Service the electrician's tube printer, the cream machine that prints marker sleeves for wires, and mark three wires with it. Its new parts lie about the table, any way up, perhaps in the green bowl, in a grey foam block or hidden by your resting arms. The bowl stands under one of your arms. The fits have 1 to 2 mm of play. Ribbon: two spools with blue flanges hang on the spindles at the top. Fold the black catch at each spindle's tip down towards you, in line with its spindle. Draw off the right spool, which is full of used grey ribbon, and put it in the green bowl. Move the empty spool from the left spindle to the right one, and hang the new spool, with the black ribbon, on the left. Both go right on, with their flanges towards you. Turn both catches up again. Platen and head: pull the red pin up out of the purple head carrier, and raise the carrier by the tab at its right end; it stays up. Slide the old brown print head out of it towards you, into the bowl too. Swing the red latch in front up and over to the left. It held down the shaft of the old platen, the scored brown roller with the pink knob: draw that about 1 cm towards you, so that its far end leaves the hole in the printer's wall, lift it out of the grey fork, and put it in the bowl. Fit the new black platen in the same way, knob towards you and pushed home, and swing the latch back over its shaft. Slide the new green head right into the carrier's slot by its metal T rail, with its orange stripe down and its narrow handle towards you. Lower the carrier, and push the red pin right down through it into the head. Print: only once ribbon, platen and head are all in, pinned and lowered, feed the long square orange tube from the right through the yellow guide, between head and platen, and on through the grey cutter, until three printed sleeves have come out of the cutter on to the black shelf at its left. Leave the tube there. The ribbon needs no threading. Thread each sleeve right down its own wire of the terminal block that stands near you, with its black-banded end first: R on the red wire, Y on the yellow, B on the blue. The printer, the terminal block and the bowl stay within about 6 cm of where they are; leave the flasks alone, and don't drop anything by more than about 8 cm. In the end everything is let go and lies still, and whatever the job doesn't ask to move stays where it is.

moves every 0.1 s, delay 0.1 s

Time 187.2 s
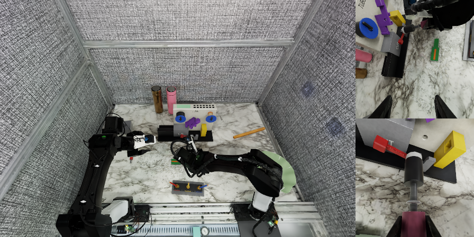C551 R515703357508565576595473513028 L457664344560571537513537408055

R503498500
R503498500
R503497500
R503497500
R503498500
R503498499
R503498499
R503498499
R503498499
R504494497
R505489495500501498490
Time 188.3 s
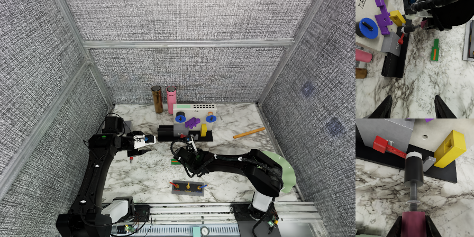C551 R515703357508565576596473513028 L457664344560571537513537408055

R505483497502502499490
R505478501505504501490
R508479510509507503490
R510479519513510504490
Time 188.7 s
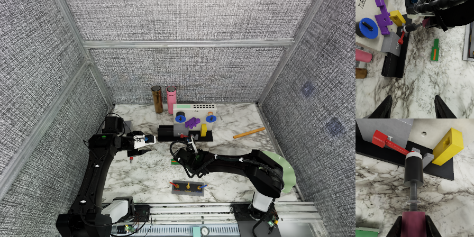C551 R516703355510566574595471513028 L457664344560571537513537408055

R509480528515511505490
R507480535516510505490
R505483531514509505490
R503487530511506503490
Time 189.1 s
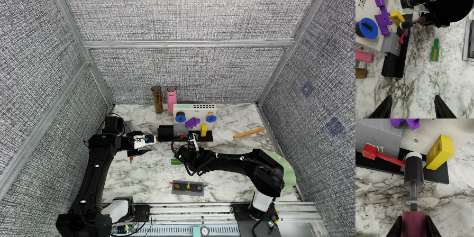C551 R517700360512562577596473506028 L457664344560571537513537408055

R500492528509504501490
R501494528508503500490
R501494523507502500490
R501493520506502500490
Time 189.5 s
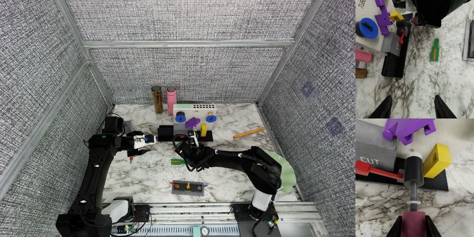C551 R518700365514560579596474503028 L457664344560571537513537408055

R500493518506502501490
R500494519506503501490
R501495519505503501490
R501496519505503501490
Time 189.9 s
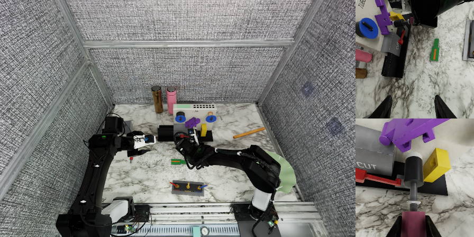C551 R518700368514559580596473503028 L457664344560571537513537408055

R501496518505503501490
R500495515505503502490
R499495512505502502490
R499494511505502502490
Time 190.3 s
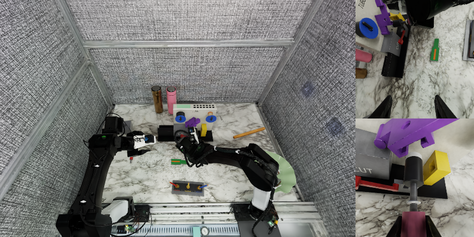C551 R519700371516559580596473501028 L457664344560571537513537408055

R499494510505502502490
R499495510505502502490
R500495510505502502490
R500495508504502501490
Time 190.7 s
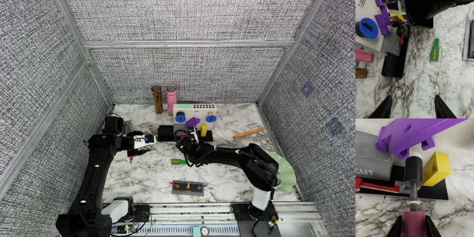C551 R518700371515558580596474501028 L457664344560571537513537408055

R501496506503502500490
R501497503
R502497502
R502498501
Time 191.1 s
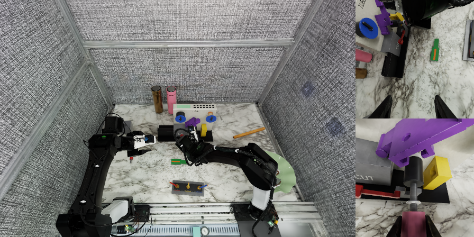C551 R518700373515556581597475500028 L457664344560571537513537408055

R502499500
hold
hold
hold
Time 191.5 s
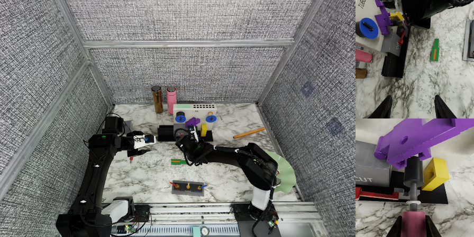C551 R518699373516555582597474499028 L457664344560571537513537408055

hold
R499504502498499500490
R498507504
R497509505497498500490
R497510504497498500490
R495510503
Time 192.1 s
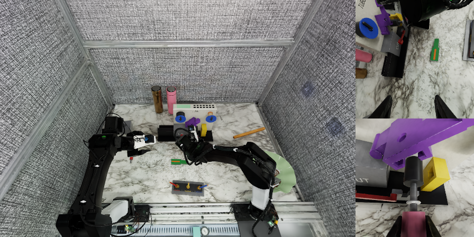C551 R519701375518556581596472498028 L457664344560571537513537408055

R494510501498498502490
R494511500498498502490
R495509499498498502490
R495507499498498502490
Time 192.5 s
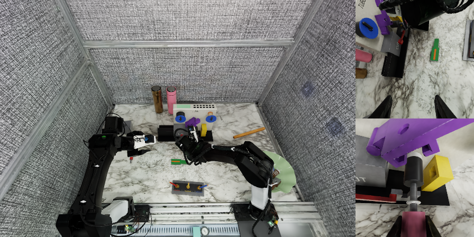C551 R519703375518556581596471498028 L457664344560571537513537408055

R496506498498498502490
R496506498498498502490
R496506498498498502490
R497506498498498502490
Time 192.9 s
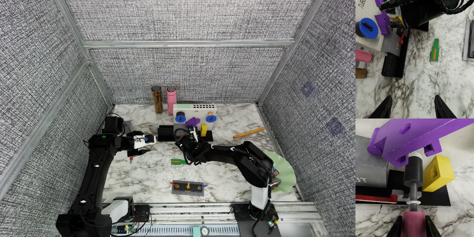C551 R519703376518556581596472498028 L457664344560571537513537408055

R498506498
R499505497
R501505497
R501504498
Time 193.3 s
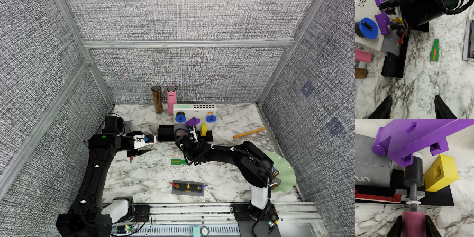C551 R518704375516557581597474500028 L457664344560571537513537408055

hold
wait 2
R500503500
R499506501
R499509501
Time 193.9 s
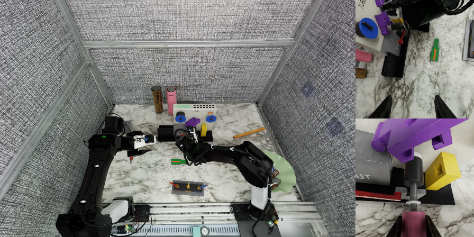C551 R518705375515557580597474500028 L457664344560571537513537408055

R500510500
R500507500
R500505500
R499505501
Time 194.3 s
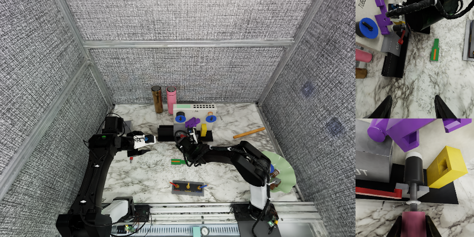C551 R518708375516558580596473500028 L457664344560571537513537408055

R500508500
R500509500
R500507500
R500503500
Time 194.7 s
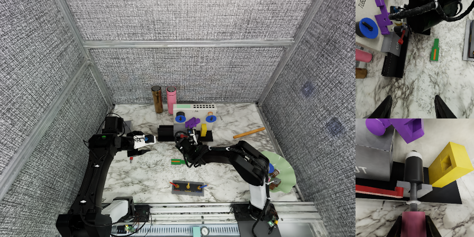C551 R518710375515558580596474501028 L457664344559571537513537408055

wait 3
R501499501
R500499503
R500499504
R501500505
R500499507
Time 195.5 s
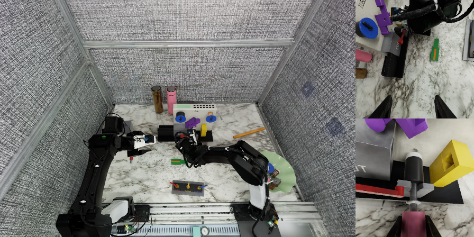C551 R518711375515558580596474501028 L457664344559571537513537408055

R500499507
R500499508
R500499508
R500498509
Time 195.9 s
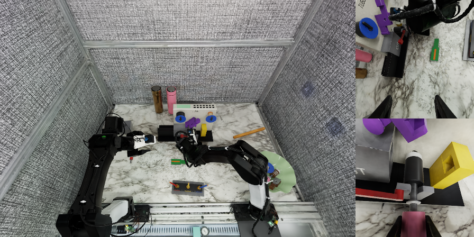C551 R518711376515557581597474501028 L457664344559571537513537408055

R500499508
R500499507
R500499505
R500499504
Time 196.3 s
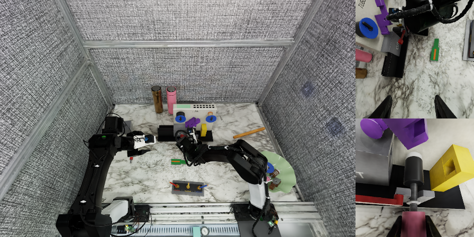C551 R518711378515557581596474501028 L457664344559571537513537408055

R500499504
R500499504
R500498503
hold
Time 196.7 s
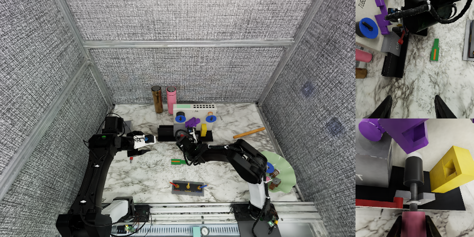C551 R518711378515557581597474500028 L457664344559571537513537408055

hold
hold
hold
hold
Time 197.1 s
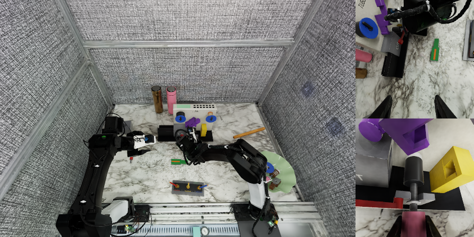C551 R518711379516558580596473500028 L457664344559571537513537408055

R500499501500500500522
R500499501500500500522
R500499501500500500519
R499501498
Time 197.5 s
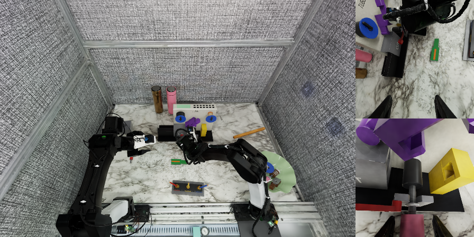C551 R518710379516557580596474500047 L457664344559571537513537408055

R499502497
R499502497
R499494484499501499500
R500487472
R501486474
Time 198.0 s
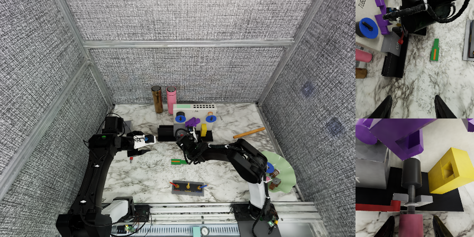C551 R518711378516558580596473500048 L457664344559571537513537408055

R494471475503501503500
R490461478506501505500
R479470485511501510460
R468480492516501516460
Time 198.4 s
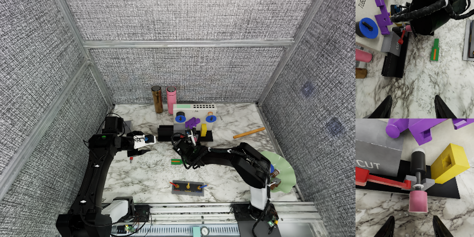C551 R514706370513558580596474503038 L457664344559571537513537408055

R466498500518502518477
R472511504516502517500
R480522504513502513500
R484519503511502511500
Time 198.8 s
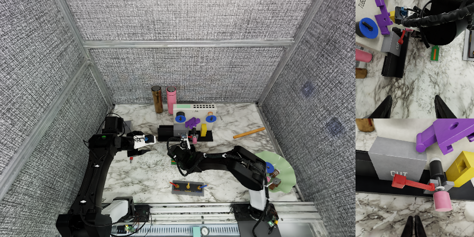C551 R503706369504548587599487502003 L457664344559571537513537408055

R486507503510502510500
R489500506509502510500
R493499509507502508500
R495501510506502506500
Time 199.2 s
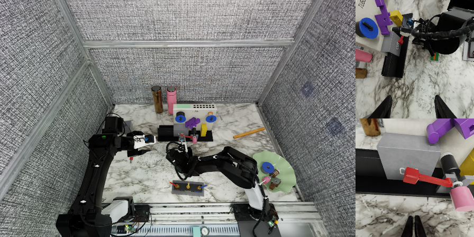C551 R498710370500542591600495502003 L457664344559571537513537408055

R496503509505502504500
R497502509505502503500
R497499511505502503500
R496497512505502504500
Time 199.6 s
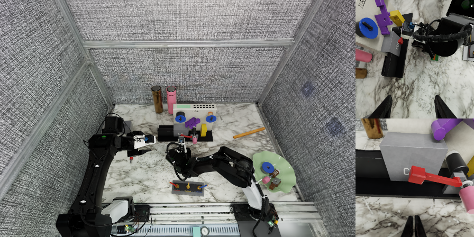C551 R497713371499540592600498502003 L457664344559571537513537408055

R497496511504501504500
R499496508503501503500
R500497505503501502500
R499498503
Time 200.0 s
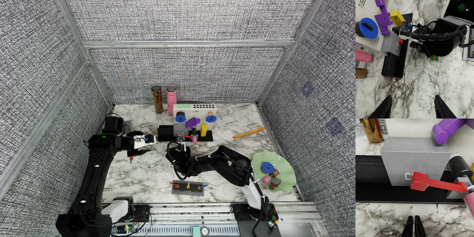C551 R496712374499538593600500501003 L457664344559571537513537408055

R500499502
R500499502
R501499502
R501499501
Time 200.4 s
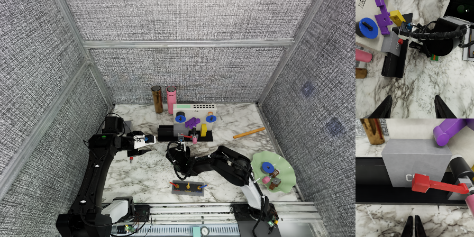C551 R495712374498537593600501501003 L457664344559571537513537408055

hold
hold
hold
hold
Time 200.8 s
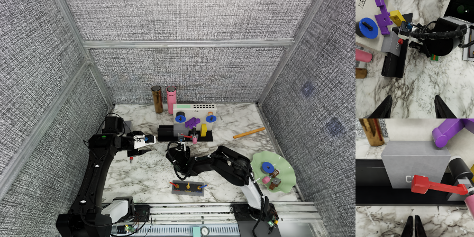C551 R495712374499536593600502501003 L457664344559571537513537408055

hold
R500501505
R499501509
R499501513
R498500514
R497499514
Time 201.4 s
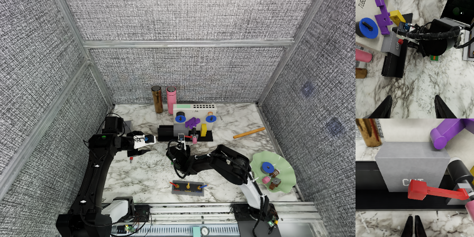C551 R497712377501535594600501499003 L457664344559571537513537408055

R495500513
R494500513499497501500
R494501513498497501500
R494501508498497501500
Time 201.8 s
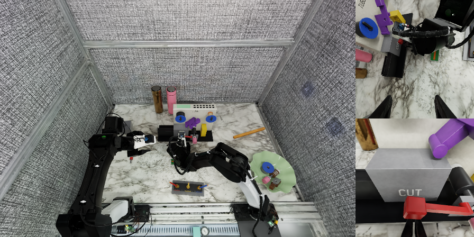C551 R497712382502535594600501497003 L457664344559571537513537408055

R494501504498497501500
R495499499498497500500
R496496498498497499500
R496490498498497499500
R496484498498497499500
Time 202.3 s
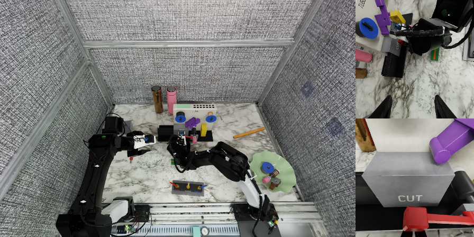C551 R497712384502535594600500497003 L457664344559571537513537408055

R498475498498497500500
R499466499499497502500
R502459499500497503500
R505457500500497504500
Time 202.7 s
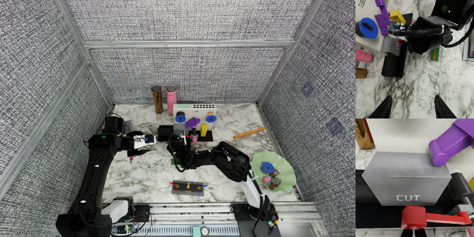C551 R498709383503537593600497498003 L457664344559571537513537408055

R510461500500497504500
R515465499500497503500
R519472498500497502500
R521476498500497502500
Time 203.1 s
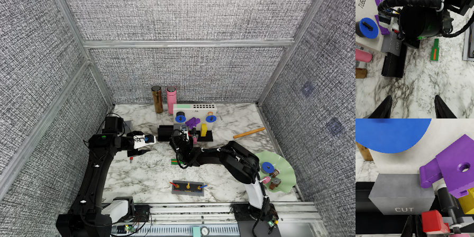C551 R501700384501536593600500499003 L457664344559571537513537408055

R521480498500497502500
R521480498500497503500
R521482499501497503500
R521483498501497504500
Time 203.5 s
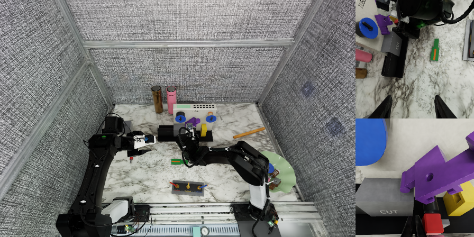C551 R509697384502537593600498499003 L457664344559571537513537408055

R522486499502497504500
R521489499502497504500
R520493499502497504500
R519495499502497504500
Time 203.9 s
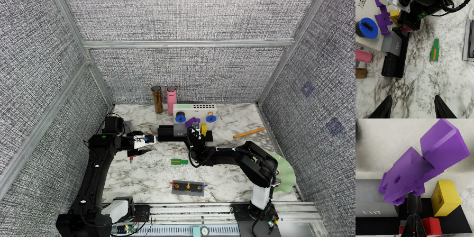C551 R517697384502537593600498498003 L457664344559571537513537408055

R517498499502497504500
R517500499503497504500
R513501499503498504500
R511500499503499503500
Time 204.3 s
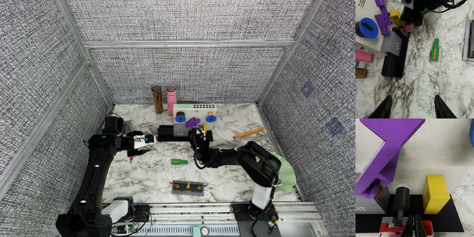C551 R524701384502537593600498499002 L457664344559571537513537408055

R503500499502497504500
R500502498501497503500
R500505498501497503500
R500508498500497502500
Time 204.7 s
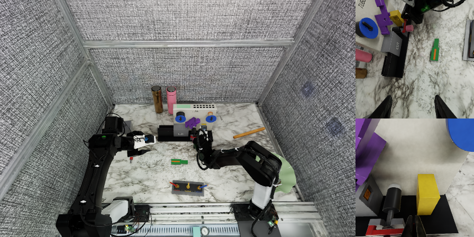C551 R527701384502535594600500497002 L457664344559571537513537408055

R500513497499496501500
R501516496498497500500
R500513496498497500500
R499509496498497501500
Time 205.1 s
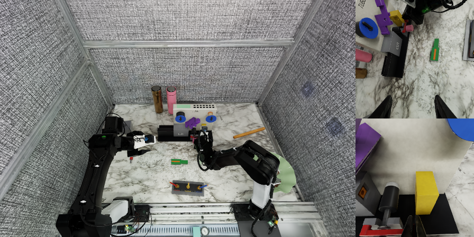C551 R528703385502534594600501497002 L457664344559571537513537408055

R499508496498497500500
R499508496497497500500
R500505489497497500500
R501503484496497499500
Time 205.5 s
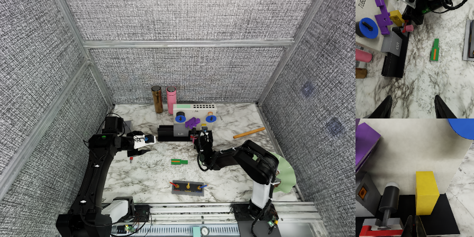C551 R528703385502533594600501497002 L457664344559571537513537408055

R502501480496498499500
R502501483496498498500
R499496480497498499500
R497490477498498500500
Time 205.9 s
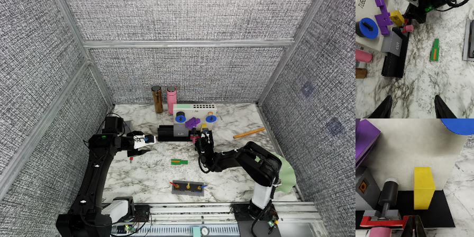C551 R529704382502535594600500498002 L457664344559571537513537408055

R498490480
R499489488
R501492495
R502494496
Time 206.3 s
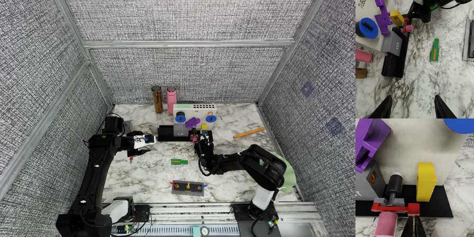C551 R527703377500536593600499501002 L457664344559571537513537408055

R501494496
R501493497
R500495498
R499498499
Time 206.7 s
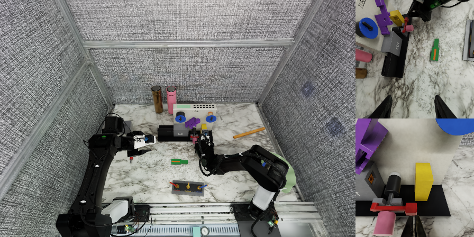C551 R528701377500536593600500500002 L457664344559571537513537408055

hold
hold
hold
L508513501496501499500
L516525501493503498500
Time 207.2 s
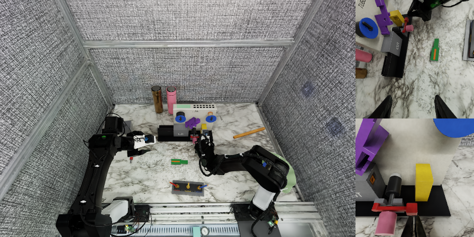C551 R528701376500536593600501500002 L457664344560571537513537408055

L520534502490504497500
L522539504489503497500
L523538507490503496500
L523535507491503496500
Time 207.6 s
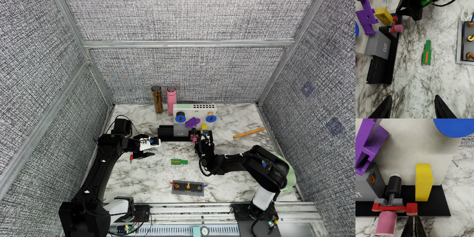C551 R528701376500536593600501500002 L463674343562574526509527404055

L524535508491503496500
L526535507490503495500
L526534505491503494500
L526534505490503494500
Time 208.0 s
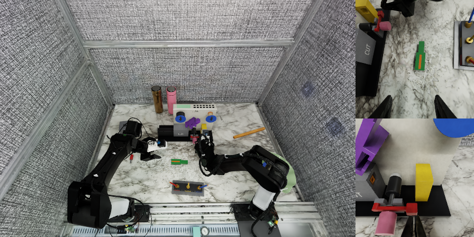C551 R528701376500536593600501500002 L470687344564575515506515401055

L525532504491503494500
L525528504492503494500
L520522502494503494500
L517517501496502494500
